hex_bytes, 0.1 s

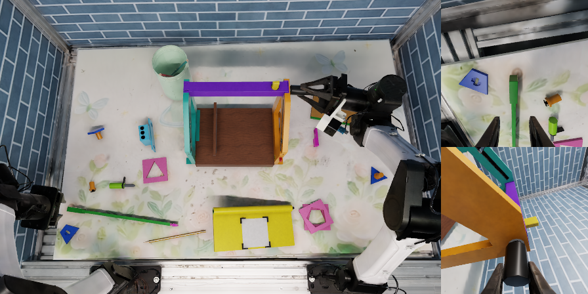R 202 661 326, -98 0 21, 5 -97 23, 26. L -460 776 36, -1 100 1, 14 -1 99, 33. Camera 868, -2 97 26, 100 2 0

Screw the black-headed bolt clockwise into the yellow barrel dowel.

8038038028018029F4C38800800800800800800A78
